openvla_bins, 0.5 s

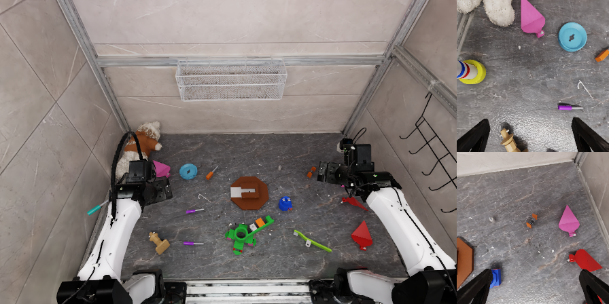R 376 70 813, 10 -3 99, 99 12 -9, 94. L -264 149 819, -7 17 98, 96 -27 12, 88. Camera 897, 0 -64 -77

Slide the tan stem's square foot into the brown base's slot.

128 128 128 128 128 128 255 133 172 118 82 121 82 217
